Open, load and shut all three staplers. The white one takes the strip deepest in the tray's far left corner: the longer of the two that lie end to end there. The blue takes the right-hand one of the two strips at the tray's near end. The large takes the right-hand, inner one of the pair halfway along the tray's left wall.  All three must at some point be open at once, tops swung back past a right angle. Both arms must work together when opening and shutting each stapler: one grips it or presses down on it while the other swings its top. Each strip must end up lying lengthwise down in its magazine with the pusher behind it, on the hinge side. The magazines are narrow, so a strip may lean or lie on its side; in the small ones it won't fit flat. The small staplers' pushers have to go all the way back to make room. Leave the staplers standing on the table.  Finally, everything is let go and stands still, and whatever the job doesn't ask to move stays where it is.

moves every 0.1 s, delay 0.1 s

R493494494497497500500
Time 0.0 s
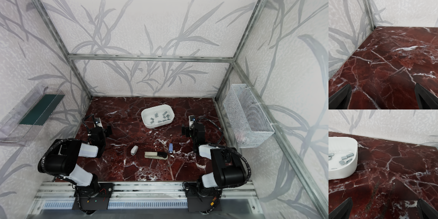C550 R548703378494539592599489511093 L391708375462537585592515535093

R487488489493493499500
R478486483489488498500
R470485481487484498500
R466494477483481497500
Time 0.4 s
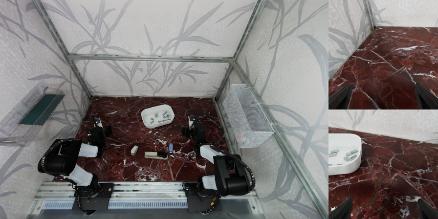C550 R545700375490544589598489516093 L391708375462537585592515535093

R467504473479479495500
R469507471478479494500
R469505471479479493500
R469503471481479492463
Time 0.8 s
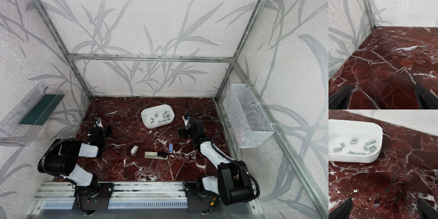C550 R536699369477560577593490535093 L391708375462537585592515535093

R470502471481478492463
R472503471481479491480
R473505471481479490500
R474506470481479489500
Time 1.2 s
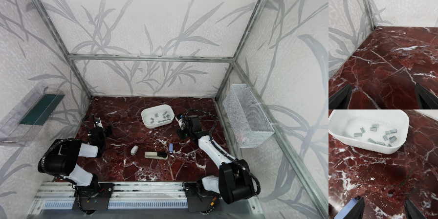C550 R528698364469573561584491554057 L391708375462537585592515535093

R475506469481479488500
R476505470482479487500
R477504469482480486500
R478504469483480485500
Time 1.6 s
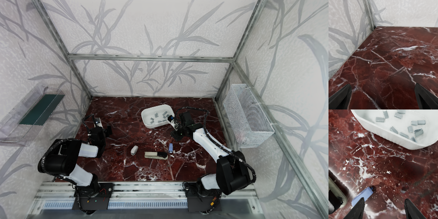C550 R520698359467584544572492569057 L391708375462537585592515535093

R481504469484481484500
R483504468485481482500
R484504468486481481500
R484503468487482480500
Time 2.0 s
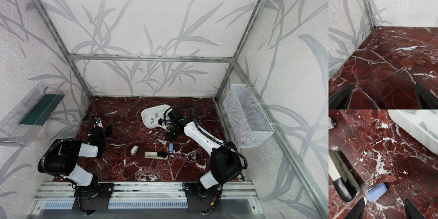C550 R510699352472593524554494584057 L391708375462537585592515535093

R486503469487482480500
R487503468488482479500
R487504468489482478500
R487505466490482477500
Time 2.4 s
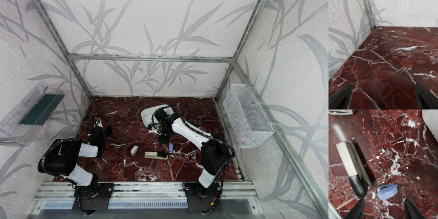C550 R500699346484598511536495593057 L391708375462537585592515535093

R487505466491482476500
R497503474493488481500
R501504477494490482500
R503504479495491484500
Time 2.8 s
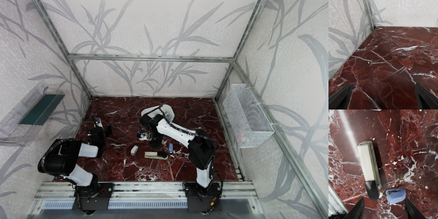C550 R491701339498600504519496598057 L391708375462537585592515535093

R501504480496491484500
R500505480496491485500
R505506484496494488500
R509506489497497490500
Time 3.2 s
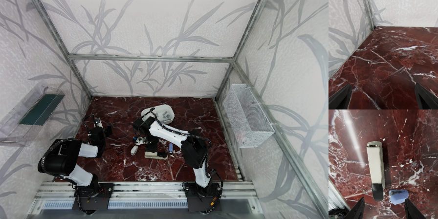C550 R487703335507600503510496599057 L391708375462537585592515535093

R511506491497498491500
R511508491497498492500
R510510490496498492500
R509512490496498492500
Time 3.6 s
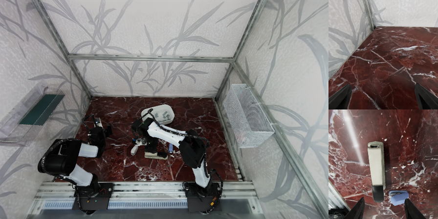C550 R487705335509600503509496599057 L391708375462537585592515535093

R510511490496498492500
R511508489497498492500
R511506490497498493500
R511504490497498493500
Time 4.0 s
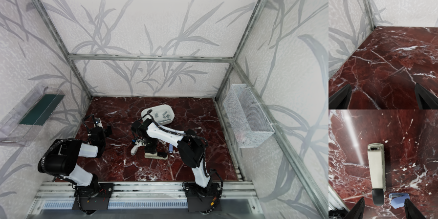C550 R486706335510599503509496600057 L391708375462537585592515535093

R511503491497499493500
R512503490497499493500
R512503490496499493500
R512503490496499493500
R512503490496499493500
R512503490496499493500
R512503490496499493500
R511503491497499494500
R509502492497499495500
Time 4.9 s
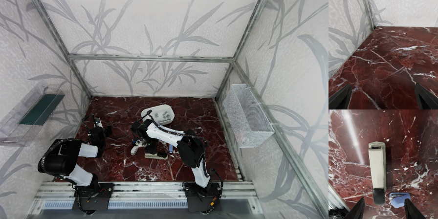C550 R487707334512599502508497600057 L391708375462537585592515535093

R507501495498499496500
R505500497
R504500498
R503500498
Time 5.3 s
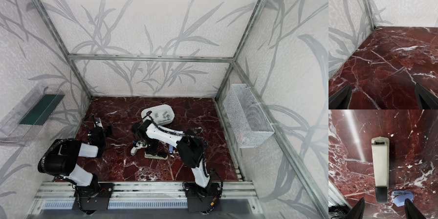C550 R488707333514599501508498600057 L391708375462537585592515535093

R503500498
R503500499
R503500499
R503500499
R503500499
R502500499
R502500499
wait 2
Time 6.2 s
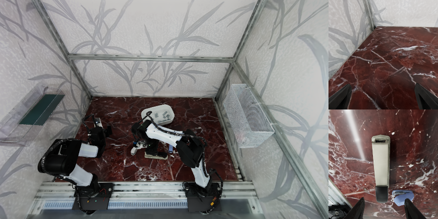C550 R489708332516599500508499600057 L391708375462537585592515535093

hold
R500505498
R499511497
R498516495
R497519496
R495523499
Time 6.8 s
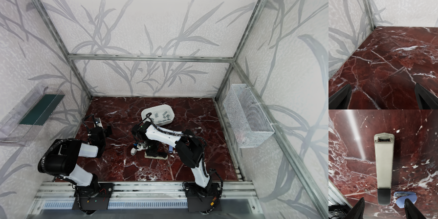C550 R490710331518598499506500600057 L391708375462537585592515535093

R495526501502502502500
R495527502502502503500
R494524503502502503500
R493519504502501503500
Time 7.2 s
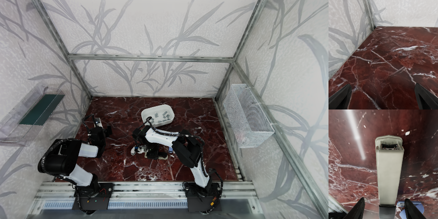C550 R490718330519598499506500600057 L391708375462537585592515535093

R493513504502501503500
R495511503502501503500
R496510502
R496511502
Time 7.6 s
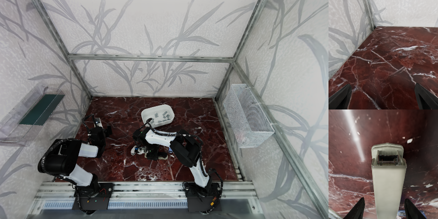C550 R490722330517598500506499600057 L391708375462537585592515535093

R496511502
R497512501
R497511501
R497508501
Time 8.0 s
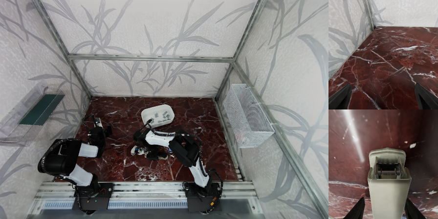C550 R490725330517599500506499600057 L391708375462537585592515535093

R497505501
R497503501
R498502501
R498502501
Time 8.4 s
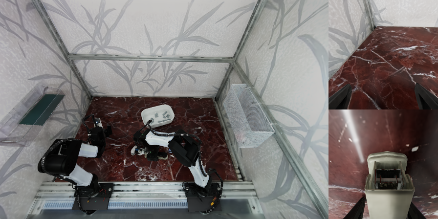C550 R489726330516599500506499600057 L391708375462537585592515535093

R498502501
R498502501
R498502500
R499502500
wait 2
R499501500500501500494
R499501500500501500494
